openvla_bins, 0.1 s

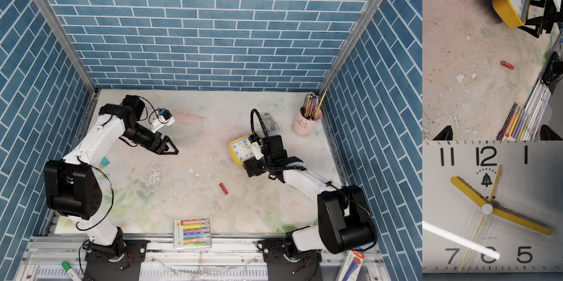R 179 87 958, -25 2 97, 90 -38 24, 86. L -147 33 832, 71 43 55, 56 13 -82, 77. Camera 909, 2 -52 -85

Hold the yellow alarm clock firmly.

116 129 127 139 118 127 187 128 128 128 128 128 128 212
